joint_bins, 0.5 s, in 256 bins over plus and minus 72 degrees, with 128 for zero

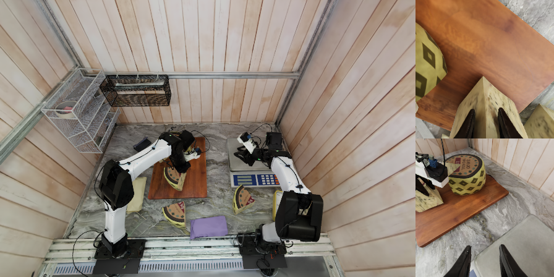R joints -8 83 60 -28 -50 -44, 367 -225 197, 50 71 -50, 82 -58 -1, 31. L joints -37 117 103 -70 1 19, 327 50 108, 6 -7 -100, -83 -56 -1, 29. Camera -114 -66 890, 63 -2 -77, -2 -100 0

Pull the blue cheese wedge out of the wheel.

128 128 128 128 128 128 80 130 117 117 128 128 130 76
